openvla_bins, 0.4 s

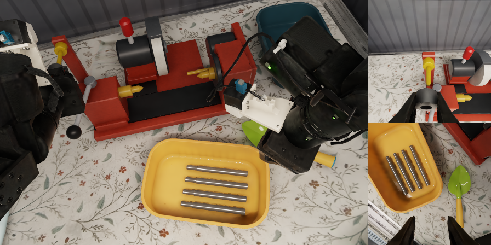R 146 38 477, -16 33 93, 53 -76 36, 46. L -220 -82 497, -15 -59 79, 98 -20 3, 28. Camera 625, -8 -47 -88

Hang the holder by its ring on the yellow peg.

128 128 128 128 128 128 128 126 124 130 128 128 128 41
